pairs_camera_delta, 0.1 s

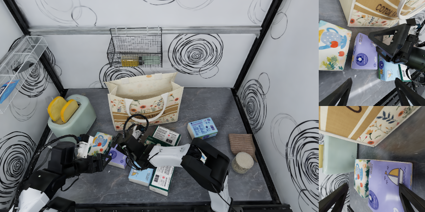R -177 180 869, -55 -8 83, 65 58 49, 93. L -243 224 771, 53 -1 85, 83 -18 -53, 86. Camera 879, 1 -64 -77

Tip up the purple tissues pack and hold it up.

R: position x=+21 y=+22 z=+13 rotation rx=-2.9 ry=+3.6 rz=-3.3 | L: position x=+0 y=+0 z=+0 grip=-1
